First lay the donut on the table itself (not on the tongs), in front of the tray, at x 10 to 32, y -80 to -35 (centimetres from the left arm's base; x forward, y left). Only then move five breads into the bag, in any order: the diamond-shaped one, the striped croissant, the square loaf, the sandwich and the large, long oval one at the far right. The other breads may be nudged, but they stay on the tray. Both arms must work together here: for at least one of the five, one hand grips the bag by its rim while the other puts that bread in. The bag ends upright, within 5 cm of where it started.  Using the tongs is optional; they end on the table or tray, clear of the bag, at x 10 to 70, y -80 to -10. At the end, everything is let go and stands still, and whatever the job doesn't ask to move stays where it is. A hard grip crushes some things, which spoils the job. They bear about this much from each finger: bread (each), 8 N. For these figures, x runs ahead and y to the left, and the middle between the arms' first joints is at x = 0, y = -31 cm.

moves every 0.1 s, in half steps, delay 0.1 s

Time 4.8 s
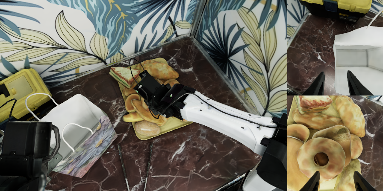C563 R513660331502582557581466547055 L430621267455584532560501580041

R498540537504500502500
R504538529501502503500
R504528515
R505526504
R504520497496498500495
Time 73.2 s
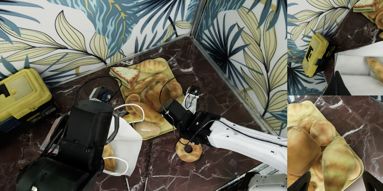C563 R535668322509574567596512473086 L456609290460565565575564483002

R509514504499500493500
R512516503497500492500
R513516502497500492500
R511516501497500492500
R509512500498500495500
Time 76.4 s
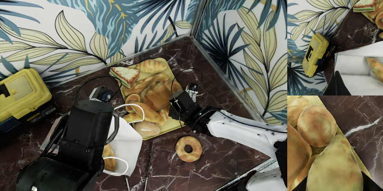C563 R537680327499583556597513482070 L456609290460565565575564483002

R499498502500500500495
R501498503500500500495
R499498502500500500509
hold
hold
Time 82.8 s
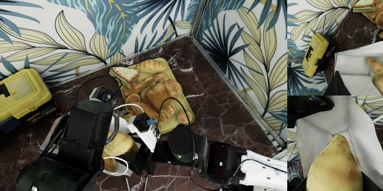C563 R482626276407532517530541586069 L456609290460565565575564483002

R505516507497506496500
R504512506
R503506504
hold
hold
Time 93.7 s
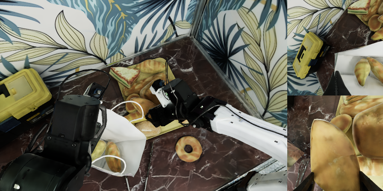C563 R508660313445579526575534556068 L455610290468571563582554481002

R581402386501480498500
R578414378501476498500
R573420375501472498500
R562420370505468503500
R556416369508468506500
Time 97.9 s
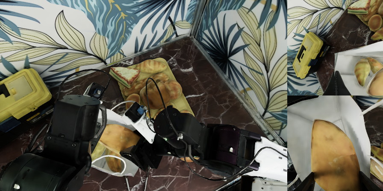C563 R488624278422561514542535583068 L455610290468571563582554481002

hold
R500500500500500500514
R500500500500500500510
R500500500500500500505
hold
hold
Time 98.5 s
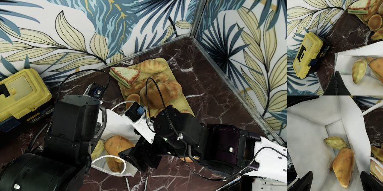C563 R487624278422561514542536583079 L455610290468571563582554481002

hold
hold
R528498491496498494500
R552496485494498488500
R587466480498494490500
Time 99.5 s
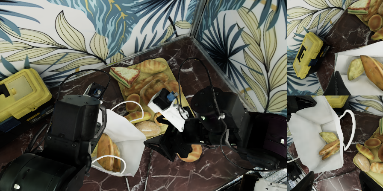C563 R504615286424562519542525587074 L455610290468571563582554481002

R507560634547478471500 L499504493499502493499
R502556634550478475500 L501508485497504488499
R501550633551478476500 L491512472496506480499
R501550638555482473500 L484510455495506473499
R504558639555484469500 L477500451498502477499
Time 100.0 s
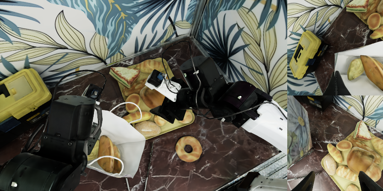C563 R507629311435570528538498592072 L454612290470573561584551480002

R507562643556488467500 L478496454500502482499
R505564638555490460500 L493500468499502488499
R501568633554492453500 L505504480497504492499
R477562609552492443500 L510504489498506495499
R456548588553490436500 L510504489498504495499
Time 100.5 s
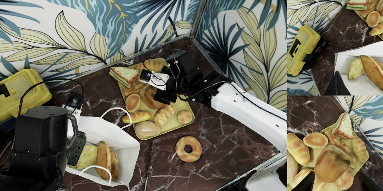C563 R508649338453576545525463589072 L448611284475576561588544482002

R419528554551484440500 L510504489498504495499
R398520533549482444500 L507502490498504495499
R397530535540484457500 L507502490
R401546544530486470500 L504498491
R444552553518494482500 L502498492
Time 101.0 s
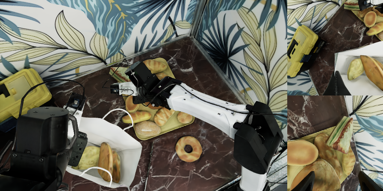C563 R488660345471575560497437578072 L450612283478577560589542480002

R474550554510500489500 L500498496
R495524538505502494500
R500498529
R500486522
R504486520
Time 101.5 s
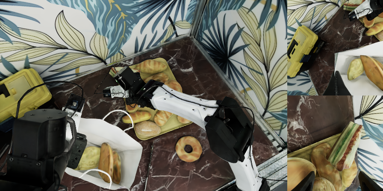C563 R482670350474574562490435575072 L450611282478576561589541480002

R506490516
R505494513
R504500506
R502504501
R502508496
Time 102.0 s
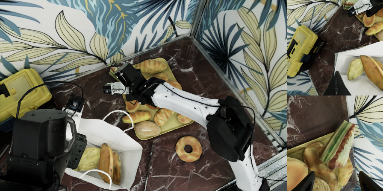C563 R482667353474573564492433573072 L450612282479577561589541480002

R501508498
R501504498
R501502498
R501500498
hold
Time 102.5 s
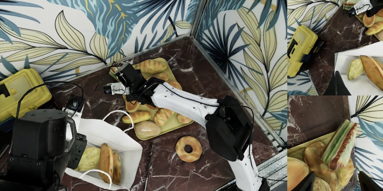C563 R482669353475573563491433574072 L450612282478577561589541480002

hold
R497502516513506502500
R492504531522510504500
R491526529522510500500
R490550515515508496500
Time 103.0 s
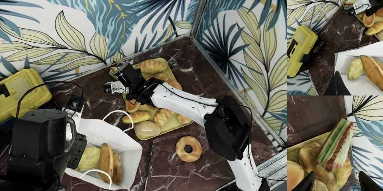C563 R482668356476570568493429570072 L450612282478577561589541480002

R495548502509504495500
R495534493504500495500
R495514491
R493502492
R495504491
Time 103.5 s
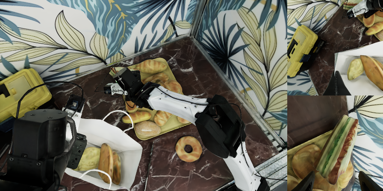C563 R482674358480567571494427568072 L450612282478577561589541480002

R494506490
R495506491
R496502494
hold
hold
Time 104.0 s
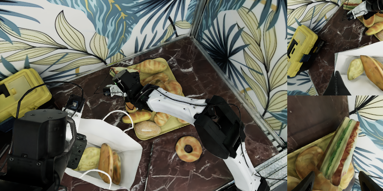C563 R481675357479567572493426567072 L450612282478577561589541480002

hold
R503510499491498500500
R501522498483496499500
R500528504479496499500
R498528513475496501500
R496522522479498503500
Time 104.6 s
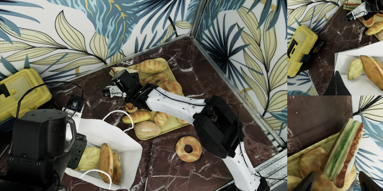C563 R480676356479570568491429570072 L450612282478577561589541480002

R499516530482502505500
R500512522487502505500
R499510511489502504500
R502504505493502505500
R497496507496502509500
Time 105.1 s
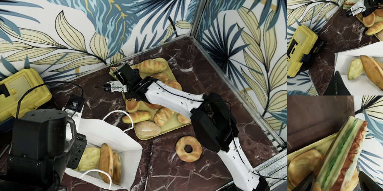C563 R481678361479573564492433574072 L450612282478577561589541480002

R497486516500506513500
R500474524503508517500
R501466531506510520500
R503458535507512523500
R506454538508512524495
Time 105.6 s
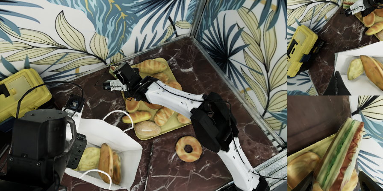C563 R480677362477572566496432573072 L450612282478577561589541480002

R509452537508512524495
R508454535508510521495
R508456530507510519495
R502464528506506516495
R499476526505504513495
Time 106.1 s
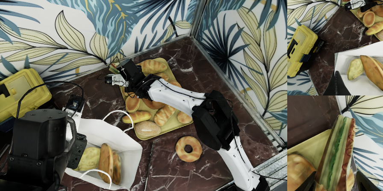C563 R481675367476568570505429570063 L450612282478577561589541480002

R494484526503504512500
R493492528502502510500
R491498529502502510495
R491504529500502509495
R492506521498502508495
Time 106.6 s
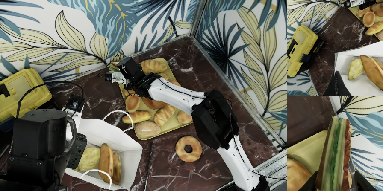C563 R481674369475566571507428569056 L450612282478577561589541480002

R494504513499502506495
R495498511499502506495
R497496512500502509495
R500496513498502508495
R498496513498502508495
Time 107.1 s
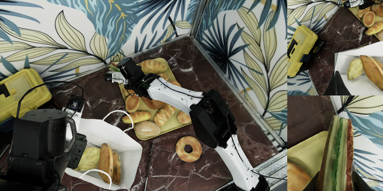C563 R480675370475566571507428569048 L450612282478577561589541480002

R499498511499502506495
R499498511499502506495
R497498510499502506500
R497498510
R499498506
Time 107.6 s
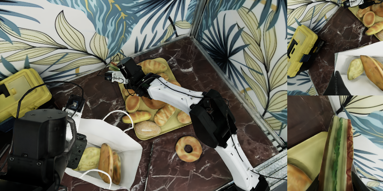C563 R480675371475565571509428569042 L450612282478577561589541480002

hold
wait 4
R505488494497500496500
R510474489493500492500
R509438486494500495500
R507404486494500499500
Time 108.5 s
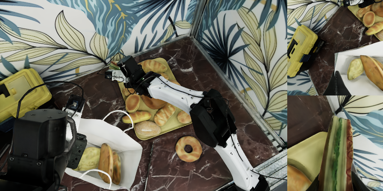C563 R480674371475566571510429570042 L450612282478577561589541480002

R511378454492502512500
R517356424488504525500
R526338390484506532500
R522332366485504537500
R522346353483502536500
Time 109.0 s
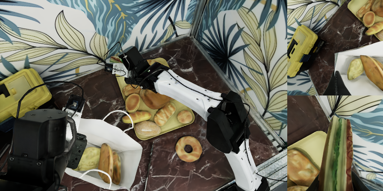C563 R484655363471568567519435574042 L450612282478577561589541480002

R526370348478500532500
R535388353475500530500
R544394357472500531500
R552398354469500532500
R556396354468500534500
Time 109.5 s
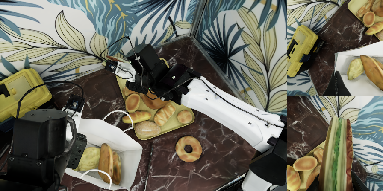C563 R488629338456567560532449580042 L450612282478577561589541480002

R561400354468498535500
R567406355466496535500
R574414358464496534500
R576418359464496534500
R579422363464498534500
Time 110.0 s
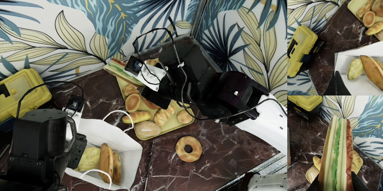C563 R498607315440563550543472586042 L450612282478577561589541480002

R580426365464500534500
R575430367461502535500
R569432369458504533500
R542448371451506532500
R517458375446508530500
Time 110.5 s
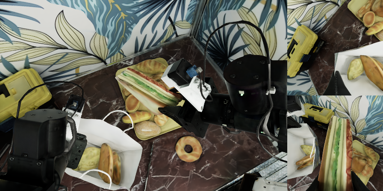C563 R511591291426555539547501588042 L450612282478577561589541480002

R490490382447504519500
R475510395447502508500
R477520423462500502500
R482518445476500500500
R498508472489502499500
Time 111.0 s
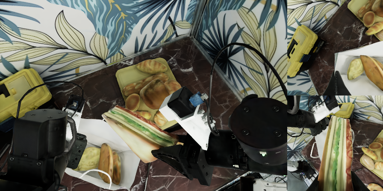C563 R505589269420557518542532585042 L450612282478577561589541480002

R507502486
R510502498
R512500499
R512500499
R512502499
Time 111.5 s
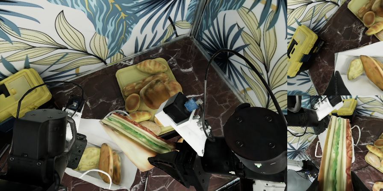C563 R504590266420558516542536583042 L450612282478577561589541480002

R510500498
R510500498
R510500498
R507500499
R504500500
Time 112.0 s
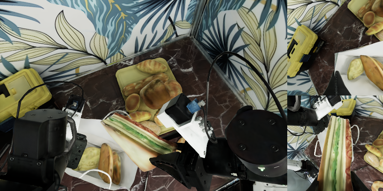C563 R505590266420558517543534583042 L450612282478577561589541480002

hold
hold
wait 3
R482508500496500505500
R466514501493502510500
R449534504490502511500
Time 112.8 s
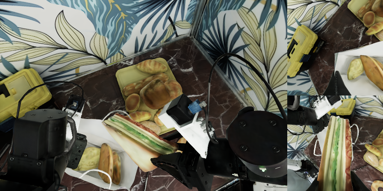C563 R505592266421558517544534583042 L450612282478577561589541480002

R437542506489504515500
R434544504491504514500
R432542503491502514500
R430534502495502515500
R428538501496500513500
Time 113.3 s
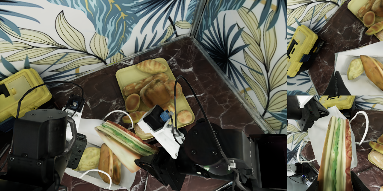C563 R496606267422560517546537581042 L450612282478577561589541480002

R429544499497500510500
R431546500497500510500
R441546498497498505500
R453548497497500501500
R468526498
